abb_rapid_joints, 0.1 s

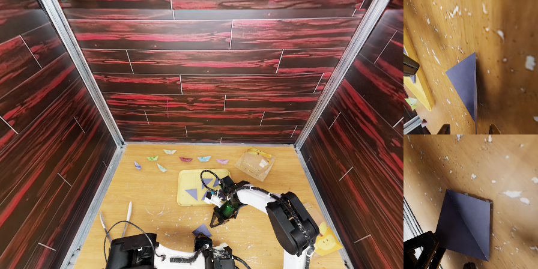R joints 31 111 67 -46 -46 -4, 213 -28 46, -41 60 -69, 41 -55 -73, 0. L joints -84 108 59 -42 -49 9, 159 21 37, 73 11 -67, -68 9 -73, 27. Camera -57 -1 888, 70 4 -71, 4 -100 -1
T_ROB_R: MoveAbsJ [30.9,111.1,66.7,-46.1,-46.4,-4.0], vmax, fine, tool0;
T_ROB_R: g_MoveTo 0.0;
T_ROB_L: MoveAbsJ [-83.5,108.1,58.9,-42.4,-48.5,8.6], vmax, fine, tool0;
T_ROB_L: g_MoveTo 26.6;

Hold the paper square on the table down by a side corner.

T_ROB_R: MoveAbsJ [31.1,111.2,66.6,-46.1,-46.6,-4.0], vmax, fine, tool0;
T_ROB_L: MoveAbsJ [-83.5,108.2,59.0,-42.7,-48.7,8.8], vmax, fine, tool0;
T_ROB_L: g_MoveTo 26.8;
